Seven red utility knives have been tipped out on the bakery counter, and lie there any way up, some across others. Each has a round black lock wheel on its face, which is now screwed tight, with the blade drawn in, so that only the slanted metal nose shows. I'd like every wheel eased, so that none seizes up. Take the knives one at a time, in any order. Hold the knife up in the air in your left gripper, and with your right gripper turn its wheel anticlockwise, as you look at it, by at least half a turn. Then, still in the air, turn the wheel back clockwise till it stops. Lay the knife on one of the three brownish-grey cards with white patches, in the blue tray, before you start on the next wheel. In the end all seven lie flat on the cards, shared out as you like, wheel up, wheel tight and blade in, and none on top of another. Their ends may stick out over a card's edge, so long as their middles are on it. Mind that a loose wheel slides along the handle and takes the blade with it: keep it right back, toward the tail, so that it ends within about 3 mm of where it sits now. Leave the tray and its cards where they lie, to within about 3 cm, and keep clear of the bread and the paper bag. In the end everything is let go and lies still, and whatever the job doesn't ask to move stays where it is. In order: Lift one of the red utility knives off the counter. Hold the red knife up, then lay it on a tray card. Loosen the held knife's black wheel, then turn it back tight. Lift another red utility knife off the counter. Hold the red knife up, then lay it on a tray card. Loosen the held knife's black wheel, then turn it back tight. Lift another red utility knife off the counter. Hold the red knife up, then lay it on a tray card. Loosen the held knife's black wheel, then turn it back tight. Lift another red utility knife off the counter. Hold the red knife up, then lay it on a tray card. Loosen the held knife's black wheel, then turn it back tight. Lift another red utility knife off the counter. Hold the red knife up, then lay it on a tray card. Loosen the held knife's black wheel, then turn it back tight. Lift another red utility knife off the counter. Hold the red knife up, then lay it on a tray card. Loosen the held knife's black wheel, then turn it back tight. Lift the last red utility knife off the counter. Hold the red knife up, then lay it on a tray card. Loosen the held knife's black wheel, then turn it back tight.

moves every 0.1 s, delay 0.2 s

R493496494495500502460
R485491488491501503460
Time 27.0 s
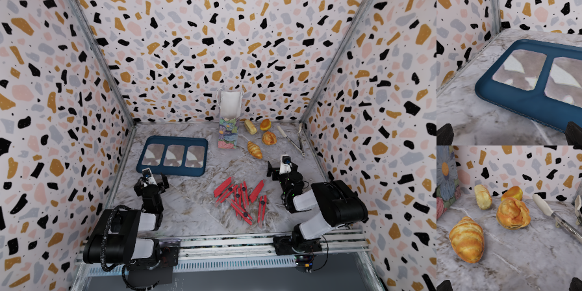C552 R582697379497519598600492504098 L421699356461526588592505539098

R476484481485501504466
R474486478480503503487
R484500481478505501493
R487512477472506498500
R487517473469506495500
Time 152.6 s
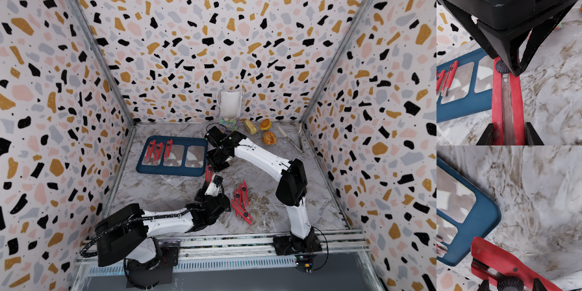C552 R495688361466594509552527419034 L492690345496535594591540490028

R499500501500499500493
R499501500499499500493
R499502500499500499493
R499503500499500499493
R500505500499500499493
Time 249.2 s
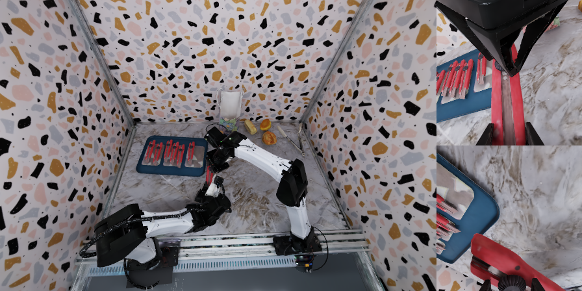C552 R494688360465593508553527420032 L493691344496536593590541488028

R502497500501500500493 L501498501
R502497500500500500493 L501498501
R501497500500500500493 L501498501
R500498500501500500493
R500498500501500500495
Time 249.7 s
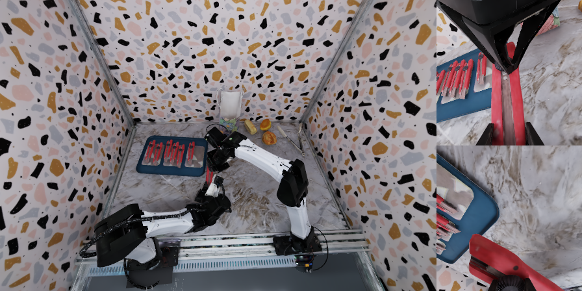C552 R495688360465593508553527420022 L493690344496535593591541489028

R500498501501500500495
R500498501500500500506
hold
hold
R500499501509478498500
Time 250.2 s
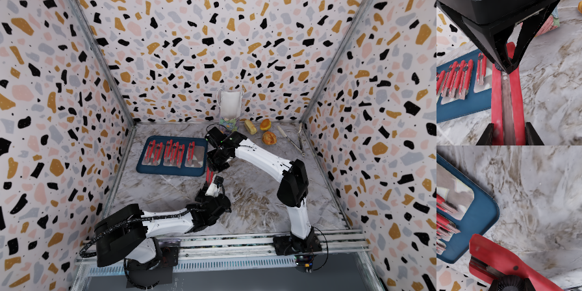C552 R495688360465593509553527420021 L493690344496535594591541489028

R500499501517456496500
R500499501524438494500
R500499501528428492500
R500499501530423492500
R500500501531420492500
R500500502531419491500
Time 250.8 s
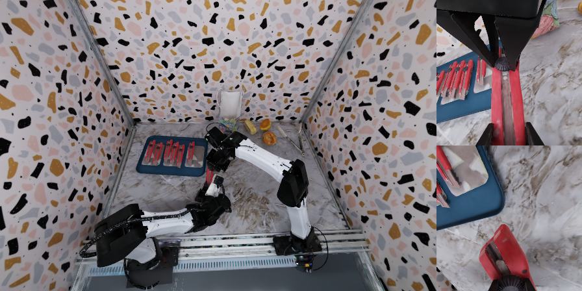C552 R495688360465593509590536475021 L493690344496535594591540489028

R500500502531419491500
R500500502531418491500
R500500502531418491500
R500500503531418492500
R500500503531419492500
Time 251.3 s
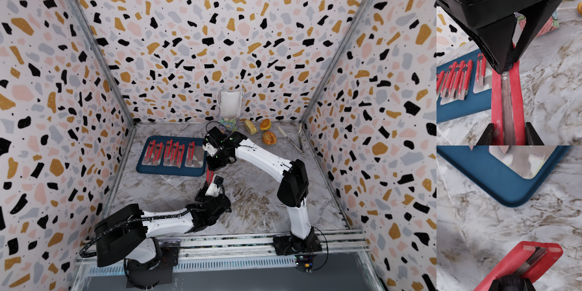C552 R496688361465593509568519570021 L493690344497535594591540488028

R500500504531419492500
R500500504531419492500
R500500505531419492500
R500500505531419492500
R500500506525434493500
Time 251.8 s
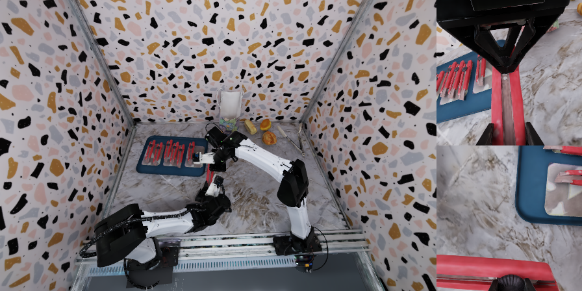C552 R496688361465593508479484596021 L493690344497535594591540488028

R500500507520448495500
R500500506513465497500
R499501506509476498500 L499502499
R500502507502494500500 L499502499
R500501508497508502500 L498502499
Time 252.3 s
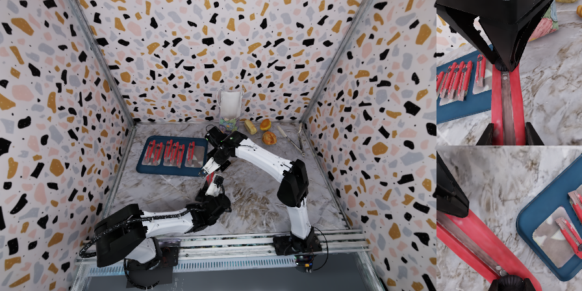C552 R495687362466594509427468560022 L493690345497534594591539489028

R500502508488530504500 L498502500
R500502508481548507500 L498502499
R500502508476562508500 L498503499
R500502508473569509500 L499503499
R500502508472573509500 L498503500
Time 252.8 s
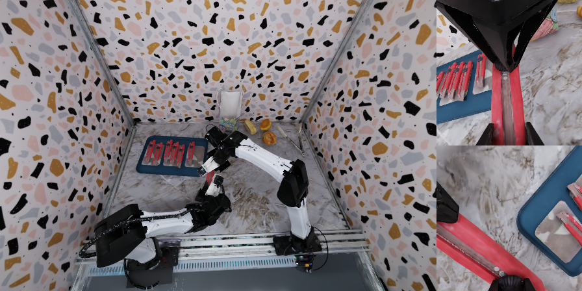C552 R496687362466594509450474582021 L493689345497534594591539489028

R500502508471574509500 L498503500
R500502509471575510500 L498503499
R500502509471575510500 L499503499
R499502509470576510500 L499503499
R499502509470576510500 L498503500
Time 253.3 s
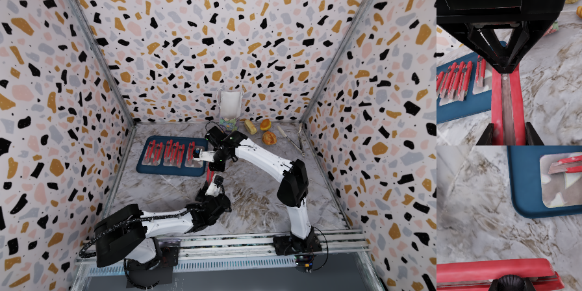C552 R496687361466593509532503595022 L493689345497534594592539489028

R498501509470576510500 L498503500
R498501509471576510500 L499503499
R498501509471576510500 L499502499
R498501509471576510500 L499502499
R497501509471575510500 L498502500
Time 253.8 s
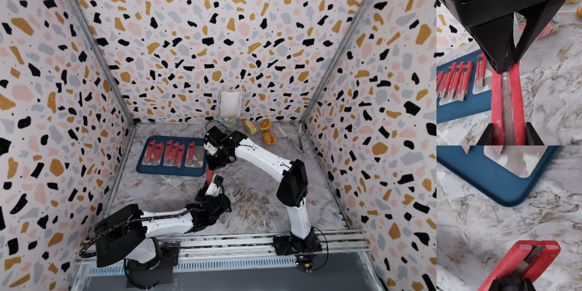C552 R496687361466594509590530530021 L493689345497534594592538489028

R497500509471575510500 L499502500
R497500509471575510500 L500502500
R498500509472575510500 L500502499
R496500508476563508500 L500502499
R493499507481550507500 L500502500
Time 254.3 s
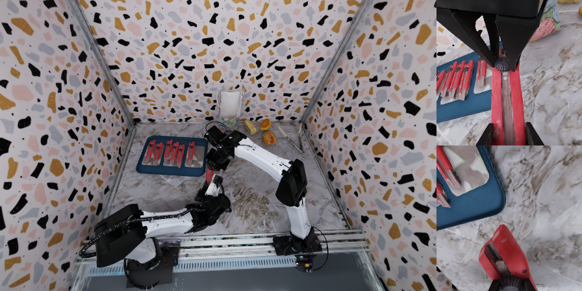C552 R495687360465593508574532441022 L493689345496534594592538490028

R494499507488532505500 L500502500
R495500507494520503500 L501503499
R495499507497512503500 L502502499
R495499507498508502500 L502502499
R495499507499506502500 L501502500
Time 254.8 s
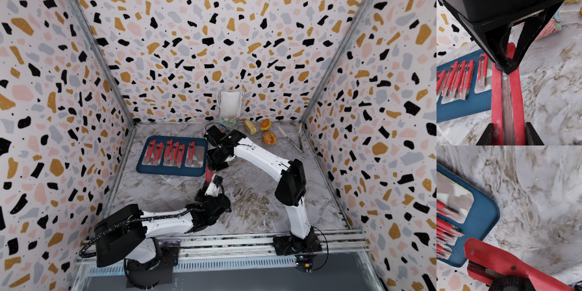C552 R494687360466594507544523413021 L493689344496534594592539490028

R495499507500505502500 L501502500
R495499507500504502500 L501502500
R495498507501503503500 L502502500
R495498506501502502500 L502501500
R497498505502501502500 L502501499
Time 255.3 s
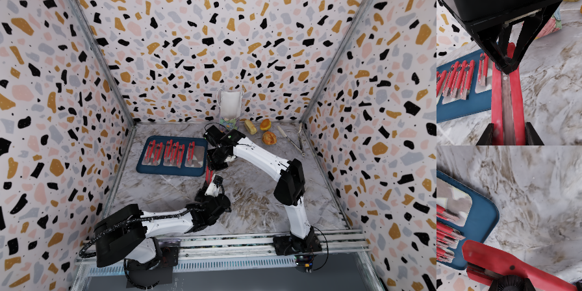C552 R494687360467594507541521411021 L492690345495534594591540490028

R497498506 L502501500
R497498505 L502501499
R497498505 L502501499
R497498505 L502501499
R497498505 L502501499
R497498505 L502501499
R497498505 L502501499
R497498505 L502501499
R497498505 L502501500
R497498504 L502501500
R497498504 L502501499
R498499504 L502501499
R498499504 L502501499
R498499504
R498499504
R498499504 L502501499
R499499504 L502501499
